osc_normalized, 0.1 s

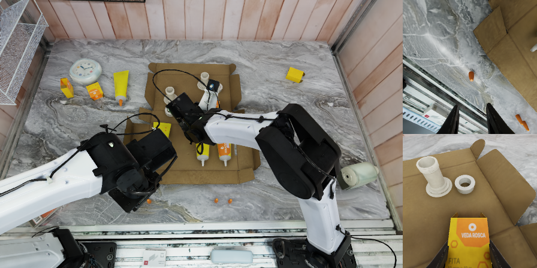R 428 -48 29, 75 -27 -60, -34 -94 0, 42. L 138 132 89, 0 -1 -100, 74 -67 1, 33. Camera -5 8 702, 45 -3 -89, -2 -100 3

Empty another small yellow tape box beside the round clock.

[-0.002, 0.001, 0.012, 0.017, 0.054, 0.013, 0.12, 0.000, 0.000, 0.000, 0.000, 0.000, 0.000, 0.27]
